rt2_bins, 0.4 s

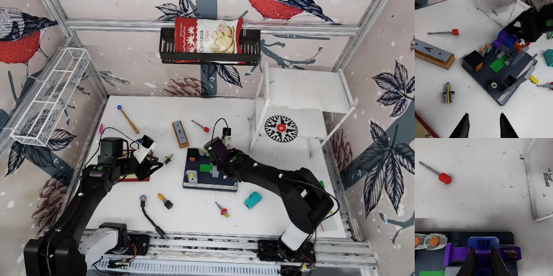R 363 -77 101, 72 -5 -69, -4 -100 2, 18. L 263 181 171, 44 -68 -58, -74 -65 20, 31. Camera -108 -19 932, 54 2 -84, 4 -100 0

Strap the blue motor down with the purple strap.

0 128 128 128 129 128 128 255 128 128 128 128 128 128 170
